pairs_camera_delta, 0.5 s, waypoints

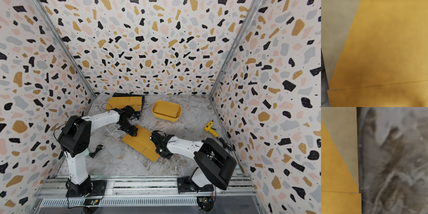R 22 314 753, -5 55 83, 86 45 -24, 0. L -217 196 840, 14 64 75, 85 32 -43, 80. Camera 791, 2 -64 -77

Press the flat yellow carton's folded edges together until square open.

R: position x=+4 y=+4 z=+2 rotation rx=-0.2 ry=+0.1 rz=+0.0 | L: position x=+14 y=+7 z=-8 rotation rx=-0.3 ry=+0.6 rz=+0.0 grip=+1
